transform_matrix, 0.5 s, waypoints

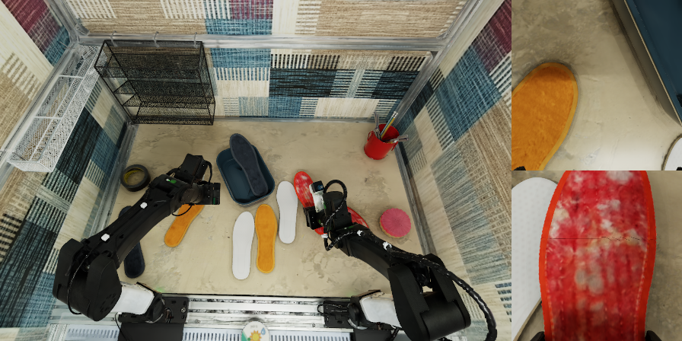R 325 -195 45, 63 22 -75, 32 -95 0, 58. L 333 176 122, 37 -9 -92, -1 -100 9, 87. Camera -19 -8 910, 49 2 -87, 2 -100 -1
right matrix: 0.707 0.321 0.630 0.325 0.237 -0.947 0.216 -0.195 0.666 -0.003 -0.746 0.045; gripper: 0.058
left matrix: 0.928 -0.014 0.373 0.333 0.022 -0.996 -0.092 0.176 0.373 0.093 -0.923 0.122; gripper: 0.087

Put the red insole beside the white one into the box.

right matrix: 0.600 0.343 0.722 0.348 0.181 -0.938 0.295 -0.157 0.779 -0.046 -0.625 0.101; gripper: 0.052
left matrix: 0.931 -0.167 0.326 0.299 -0.137 -0.984 -0.113 0.212 0.340 0.060 -0.939 0.128
